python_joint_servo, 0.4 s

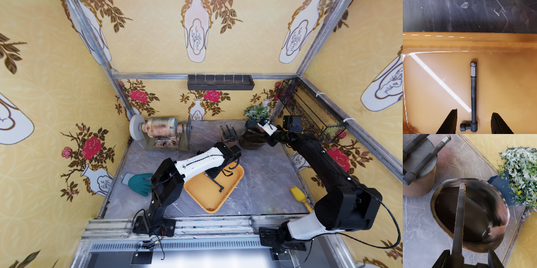R joints 3 96 84 -35 -11 -46, 459 -254 223, 67 21 -71, 63 -67 40, 36. L joints -51 115 98 -76 -14 -106, 264 41 113, 15 21 -97, 82 -58 0, 32. Camera -45 74 796, 64 5 -77, 8 -100 0
right.servo_j([0.047, 1.671, 1.470, -0.610, -0.189, -0.797])
right.gripper.move(0.036)
left.servo_j([-0.891, 2.005, 1.718, -1.333, -0.250, -1.850])
left.gripper.move(0.032)

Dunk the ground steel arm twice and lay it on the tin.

right.servo_j([0.205, 1.614, 1.234, -0.136, -0.084, -0.281])
right.gripper.move(0.000)
